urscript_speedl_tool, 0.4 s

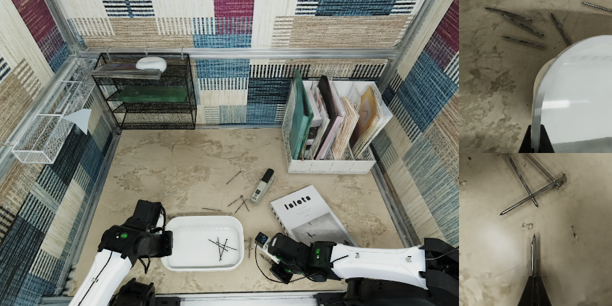R 141 866 240, -34 90 26, 59 -1 81, 2. L -195 785 265, 14 95 28, 99 -15 2, 4. Camera 886, 0 78 62, 100 0 0

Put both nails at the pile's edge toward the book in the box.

speedl(in_tool([0.037, 0.001, -0.069, 0.01, 0.01, 0.00]), a=5) # right
rq_move(255) # right
speedl(in_tool([0.000, 0.000, 0.000, 0.00, 0.00, 0.00]), a=5) # left
rq_move(255) # left
